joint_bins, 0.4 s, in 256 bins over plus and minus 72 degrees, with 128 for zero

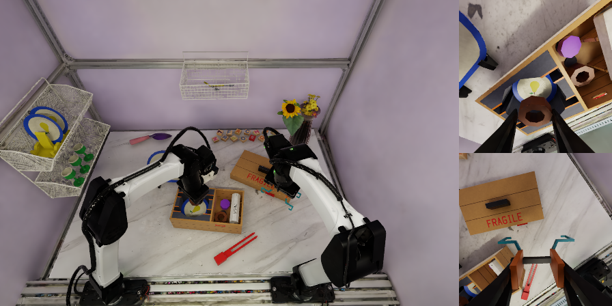R joints 16 83 78 -73 14 53, 281 -256 196, 23 -18 -95, -62 -78 0, 62. L joints -41 114 97 -73 0 4, 288 53 116, 2 -1 -100, -70 -72 -1, 47. Camera -125 -61 881, 63 -2 -77, -2 -100 0

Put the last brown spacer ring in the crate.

128 128 128 128 128 128 168 115 145 152 128 121 174 94
